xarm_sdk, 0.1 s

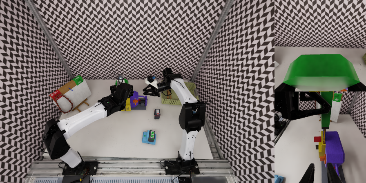R 403 -93 241, -1 91 -41, 100 1 0, 24. L 409 54 296, 94 5 -33, 5 -100 -1, 80. Camera -111 -40 878, 63 0 -78, -1 -100 0
right.set_servo_cartesian([403.5, -92.8, 240.8, -179.5, -65.5, 90.1])
right.set_gripper_position(215)
left.set_servo_cartesian([409.0, 53.6, 295.6, -177.5, -70.9, 0.6])
left.set_gripper_position(721)

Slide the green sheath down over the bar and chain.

right.set_servo_cartesian([403.5, -92.6, 240.6, -179.4, -65.5, 90.0])
right.set_gripper_position(216)
left.set_servo_cartesian([409.1, 54.3, 263.5, -178.1, -70.4, 2.5])
left.set_gripper_position(623)
